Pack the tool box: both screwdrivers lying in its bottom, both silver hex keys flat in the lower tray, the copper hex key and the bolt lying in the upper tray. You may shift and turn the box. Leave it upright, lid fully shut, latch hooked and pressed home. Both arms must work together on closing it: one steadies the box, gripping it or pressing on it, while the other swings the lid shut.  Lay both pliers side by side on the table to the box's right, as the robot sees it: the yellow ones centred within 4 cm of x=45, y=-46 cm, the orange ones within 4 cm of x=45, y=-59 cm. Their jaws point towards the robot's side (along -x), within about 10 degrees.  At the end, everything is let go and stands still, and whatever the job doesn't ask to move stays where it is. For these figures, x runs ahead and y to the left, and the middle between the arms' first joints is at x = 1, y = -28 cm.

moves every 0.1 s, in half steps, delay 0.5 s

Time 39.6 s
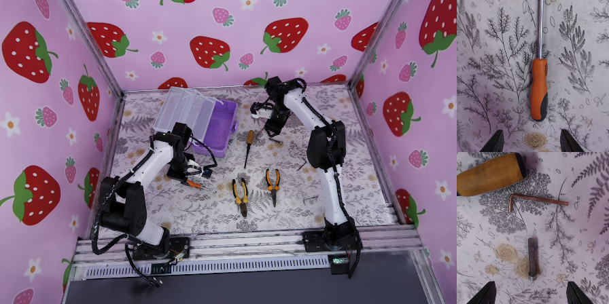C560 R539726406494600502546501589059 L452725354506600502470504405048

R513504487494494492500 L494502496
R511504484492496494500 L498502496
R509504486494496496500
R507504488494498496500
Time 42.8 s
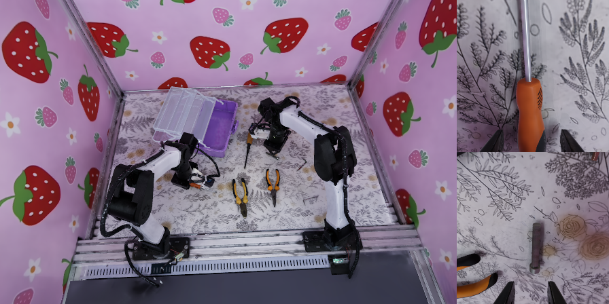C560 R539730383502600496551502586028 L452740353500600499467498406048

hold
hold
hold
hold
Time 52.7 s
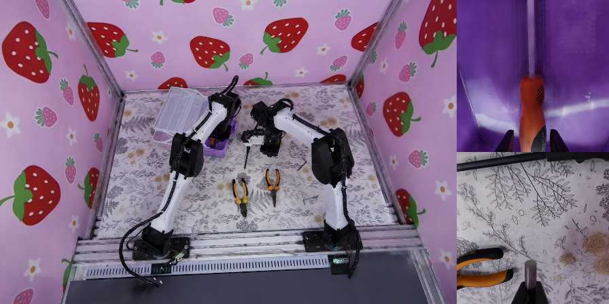C560 R530732375504600493517506598006 L475737401474596504594527480030

R488520507504492502500 L502368504527500489500
R488508507504494502500 L504342506535500486500
R488504503 L504340508539500486500
R490504502 L502376504533498487500
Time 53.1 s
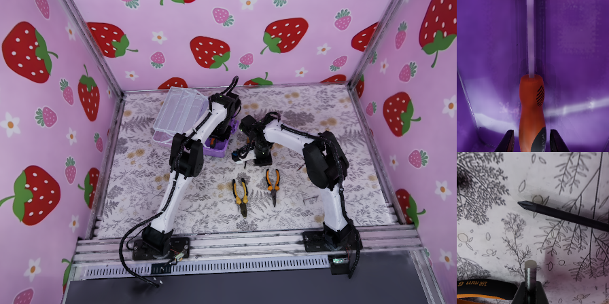C560 R524739372502600496490504599006 L475737401473596503594527480030

R492504502 L500414502526498491500
R494504502 L502432502522500493500
R496502502 L506430506522500491500
L508436510520500493500
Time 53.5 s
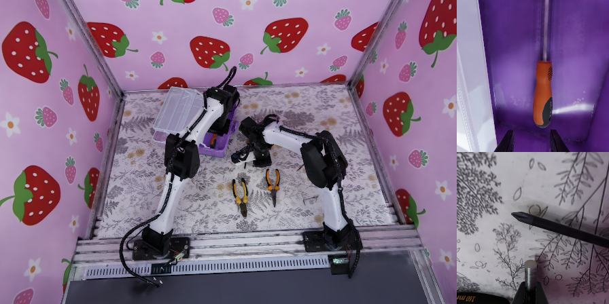C560 R524741373502600497487503599006 L475719402479596516596524483030

L508446508518500493500
L510456508514500495500
L510460508514502495500
L510462506512502495500
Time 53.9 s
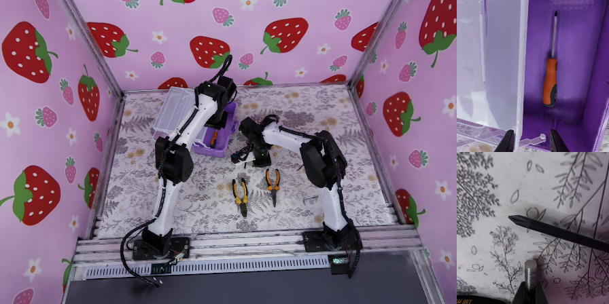C560 R524741373501600497487503599006 L473710401480595523596523486030

L510462506512502495500
L510466506512502495500
L510472506510502494500
L508484504506502496500
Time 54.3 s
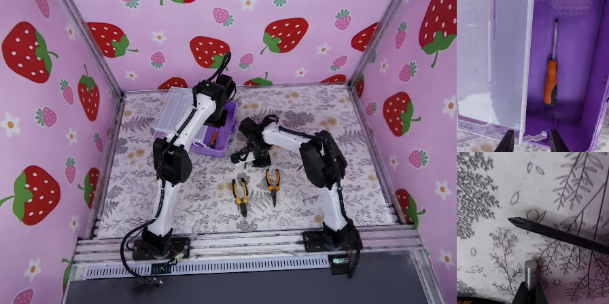C560 R523741373501600497486503599006 L473707401481595526596523487030

L504496504
L502506502
L502508500
L500510500
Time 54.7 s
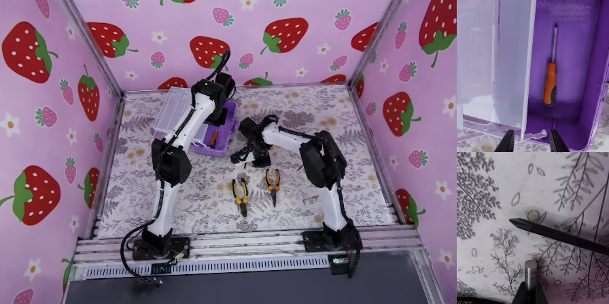C560 R523741373501600497486503599006 L474703402483594530597521488030

L500510500
L500510500
L500510500
L500510500
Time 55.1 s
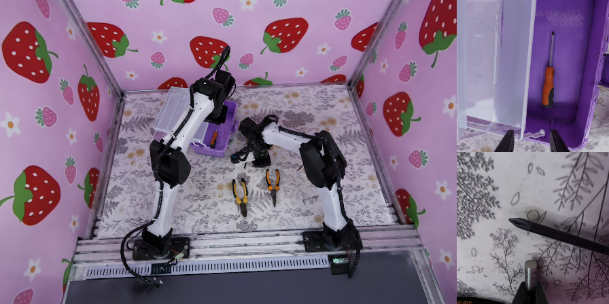C560 R523741373502600498486503599006 L474702402484593532597521488030

L500510500
L500508500
R500500500500502500514 L500508500
R500500500500502500509 L500508500
R500500500500500500505 L500508500
L500508500
L500506500
L500504498
hold
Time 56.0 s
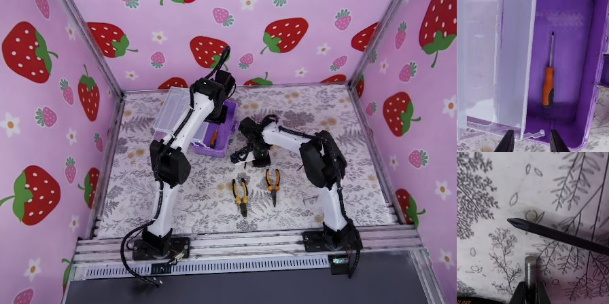C560 R523741373501600498486502599017 L474702402484593532597521488030

hold
hold
R500468498
R500436498
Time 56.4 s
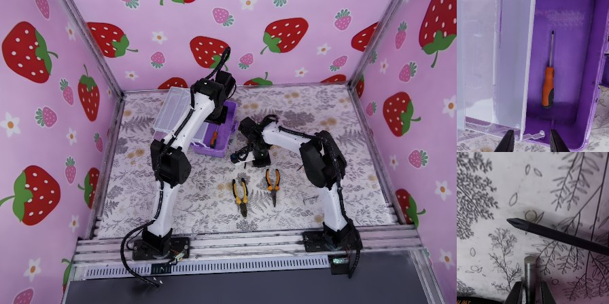C560 R523741373501600498486502599015 L474703402484594531597521487030

R516408499500508500500
R534392496500516500500
R582408492498546498500
R618424493498574500500
R650448497498598498500
R661468491496606498500
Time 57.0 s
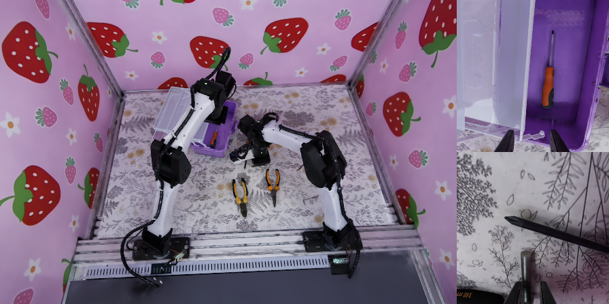C560 R522736375501600499486501599015 L475703402484594531597521487030

R655476491496608498500
R648478493498608500500
R646476495500608500500 L508502492498506500500
R646476493500608500500 L517506487496514502500
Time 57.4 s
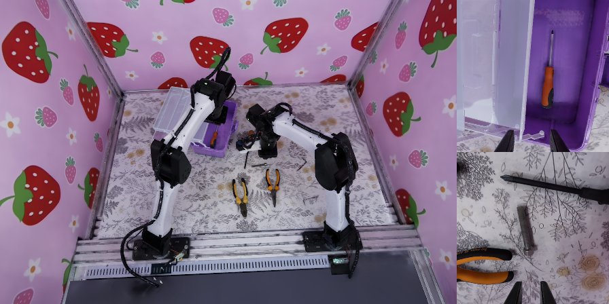C560 R532725376500600500507500600015 L475703402484594531597521487030

R643476490500606500500 L543516472490534502500
R641478488500604500500 L570518459488552499500
R621482485500592500500 L597520446484572497500
R603484485500580500500 L609518439482584495500
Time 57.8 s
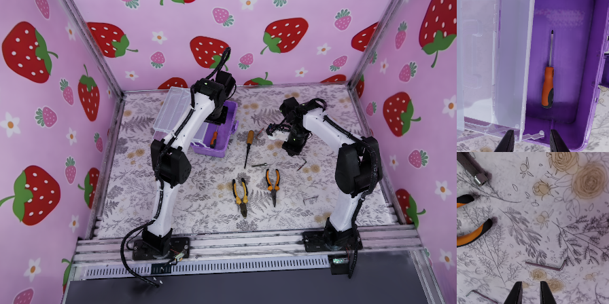C560 R560721377501600498564501577015 L475703402484594531597521487030

R569486487500558500500 L615514439482590493500
R546484490500542500500 L613518437482592493500
R524484493502524500500 L613528435480594493500
R514486497502514500500 L613538435480596493500
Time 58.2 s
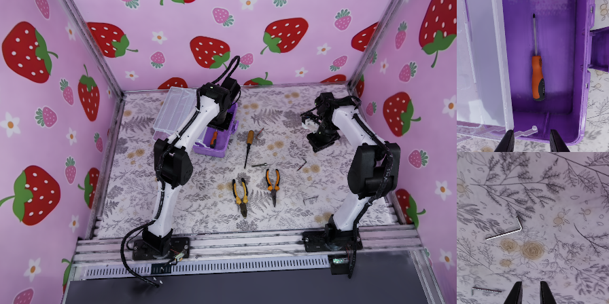C560 R583718378500600499594500533015 L482710396487596523592521465030

R508488496502508500500 L615550435478596493500
R506488496502506500500 L615554435476596493500
R506490496504506502500 L590556448480576493500
R506490498504506502500 L564558459484558495500
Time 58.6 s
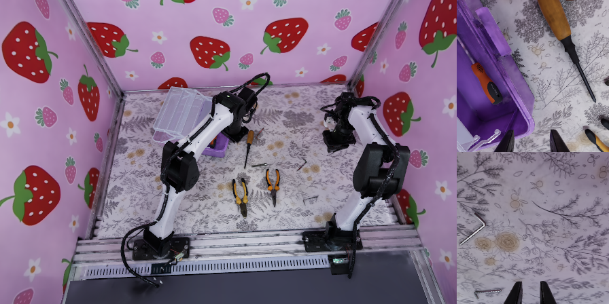C560 R592718377500600497600500509015 L499712386499599517567513427030

R506490498 L529552473490534498500
R502490498 L515548489494518498500
R500492498 L508538496496510498500
R498494498 L512516501498506494500
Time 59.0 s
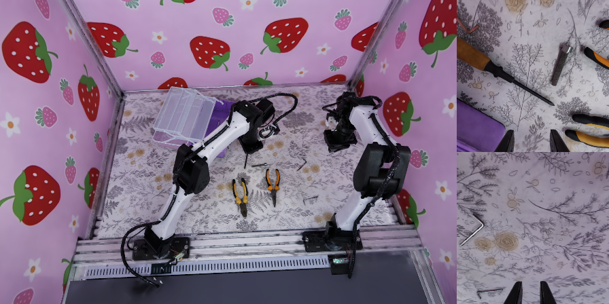C560 R592718376500600497600500508015 L517720376507600505528503404030

L514504503500504494500
L510502500
L508502498
L508502498
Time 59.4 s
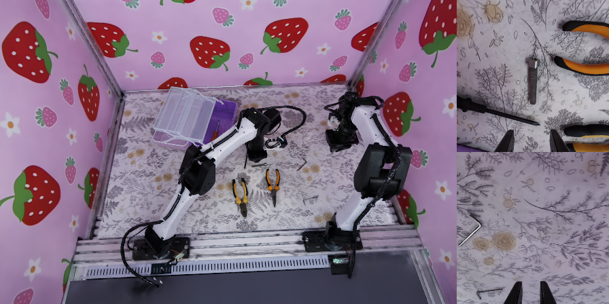C560 R593717376500600498600500506015 L519727373506600499516498401030

L506502498
L506502500
L504502500
L504502500
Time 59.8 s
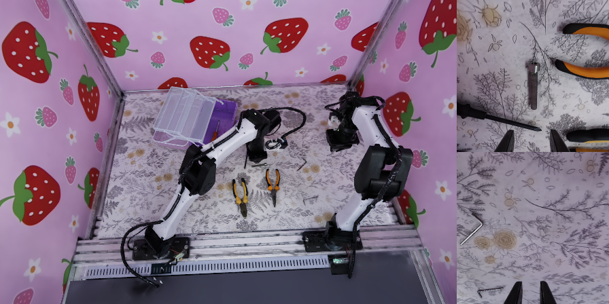C560 R593716376500600499600500505015 L520727373508600500514499401030

L502502500
L502502502
hold
hold
